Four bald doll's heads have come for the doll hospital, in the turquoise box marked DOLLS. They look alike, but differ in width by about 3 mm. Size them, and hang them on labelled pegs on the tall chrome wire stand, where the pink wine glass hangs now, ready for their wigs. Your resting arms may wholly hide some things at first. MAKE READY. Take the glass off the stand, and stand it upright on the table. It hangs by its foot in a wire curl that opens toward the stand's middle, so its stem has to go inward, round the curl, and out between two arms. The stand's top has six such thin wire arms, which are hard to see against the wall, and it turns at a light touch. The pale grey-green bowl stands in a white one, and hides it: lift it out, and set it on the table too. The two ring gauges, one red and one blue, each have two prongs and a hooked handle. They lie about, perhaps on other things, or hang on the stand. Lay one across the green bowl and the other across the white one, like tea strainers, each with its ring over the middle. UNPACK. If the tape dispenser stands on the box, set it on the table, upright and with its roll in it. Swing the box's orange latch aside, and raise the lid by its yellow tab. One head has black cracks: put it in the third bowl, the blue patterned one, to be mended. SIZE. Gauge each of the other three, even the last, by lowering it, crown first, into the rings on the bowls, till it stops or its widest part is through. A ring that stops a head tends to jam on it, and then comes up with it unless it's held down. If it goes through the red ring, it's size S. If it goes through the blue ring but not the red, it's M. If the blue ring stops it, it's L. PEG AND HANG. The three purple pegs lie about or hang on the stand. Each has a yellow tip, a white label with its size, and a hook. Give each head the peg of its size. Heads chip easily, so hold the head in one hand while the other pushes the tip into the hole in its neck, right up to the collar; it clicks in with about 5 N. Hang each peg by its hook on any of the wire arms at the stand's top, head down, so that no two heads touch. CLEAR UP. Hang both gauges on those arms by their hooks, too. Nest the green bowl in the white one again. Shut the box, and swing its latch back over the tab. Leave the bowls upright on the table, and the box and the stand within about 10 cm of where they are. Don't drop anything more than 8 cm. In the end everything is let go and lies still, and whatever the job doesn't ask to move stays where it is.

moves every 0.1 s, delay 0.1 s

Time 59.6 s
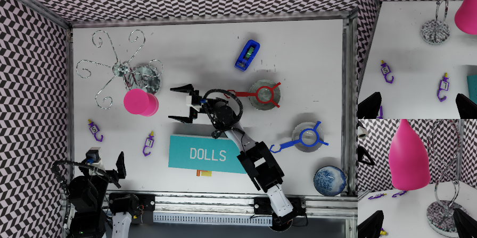C597 R467730255402483507505511599093 L416715212499571570600500502093

R501491493507495502500
R500492494506495502500
R501494495505496501500
R501498497503497500500
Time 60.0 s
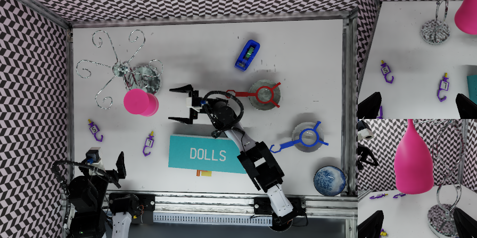C597 R467728254402481504503506600093 L416715212499571570600500502093

R501503498
R500503500
R499503500
hold
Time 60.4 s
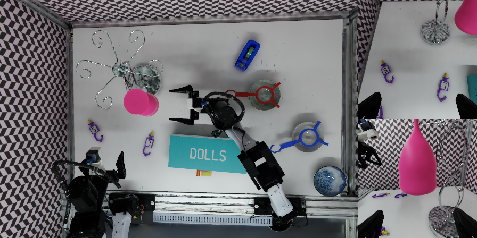C597 R467728253402481501500504600093 L416715212499571570600500502093

hold
hold
R488499505498502499500
R477498508497504498500
R468494508496504497500
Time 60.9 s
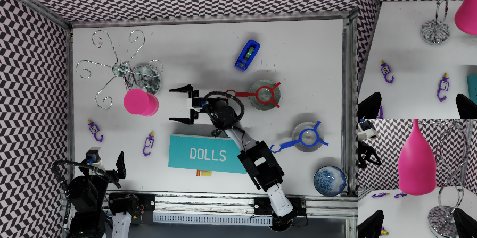C597 R466727254402481501501503600093 L416715212499571570600500502093

R462494504496503497500
R461496500496501497500
R464498501496501498500
R469501503496502498500
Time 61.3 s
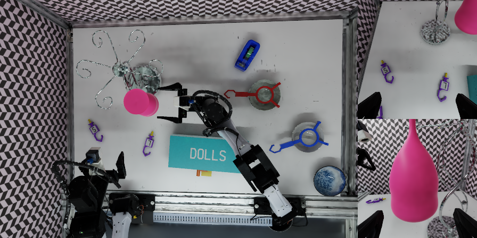C597 R455722255402481501501502600093 L416715212499571570600500502093

R472502503496502498500
R475500500497501499500
R477496497499500500500
R483498496
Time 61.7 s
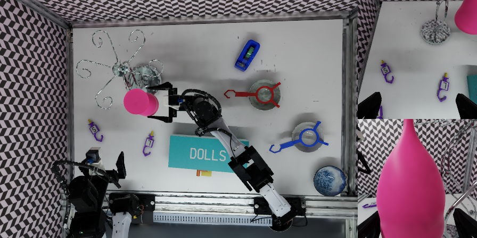C597 R448721255402481501501503600093 L416715212499571570600500502093

R489500498
R494503499
R496504500
R496503500
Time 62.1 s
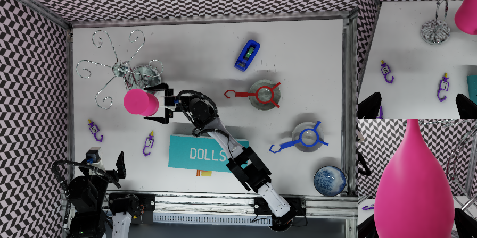C597 R446720254402481500500502600093 L416715212499571570600500502093

R496503500
R496503499
R496502499
R497501498
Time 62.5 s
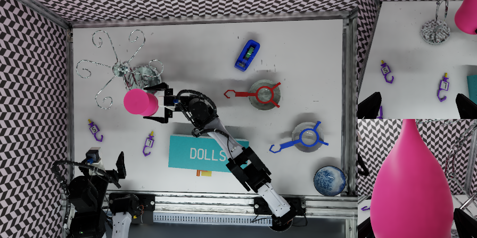C597 R445720255402481502501503600093 L416715212499571570600500502093

hold
hold
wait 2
R501499500500500500495
R501499501500500500495
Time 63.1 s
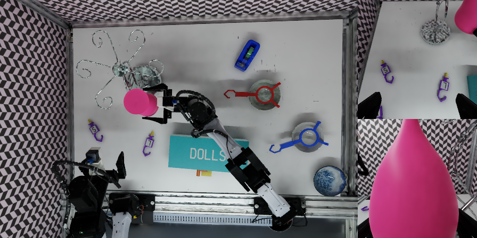C597 R445721254402482502501504600092 L416715212499571570600500502093

R501499500500500500494
R501499500500500500494
R501499500500500500494
R501499500500500500494
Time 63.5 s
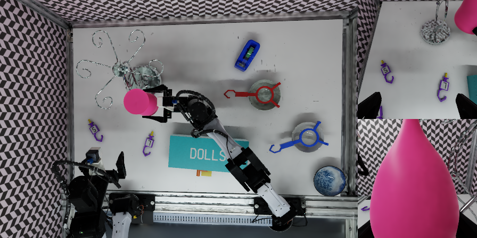C597 R445721254402482502501504600084 L416715212499571570600500502093

R501499500500500500494
R501499500500500500494
R501499500500500500495
R501500500500500500495
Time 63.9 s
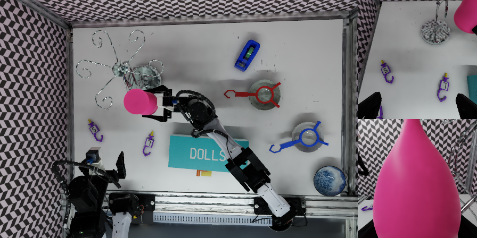C597 R445721254402482502501504600080 L416715212499571570600500502093

R501499500500500500507
hold
hold
hold
